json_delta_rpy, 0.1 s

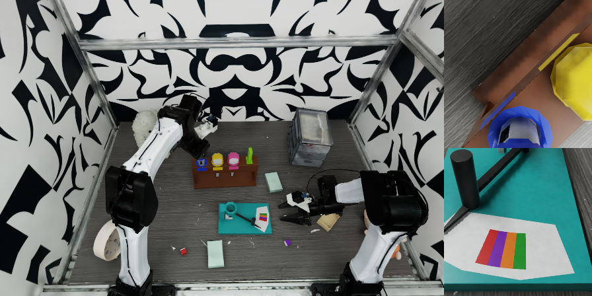R 263 -155 34, 2 91 -41, 100 -2 1, 45. L 428 141 181, 23 -22 -95, -68 -74 0, 40. Camera -124 68 889, 63 -1 -78, -1 -100 0

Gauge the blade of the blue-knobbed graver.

{"right": {"grip": 0.51}, "left": {"position": {"x": 0.0, "y": 0.0, "z": -2.8}, "grip": 0.00}}
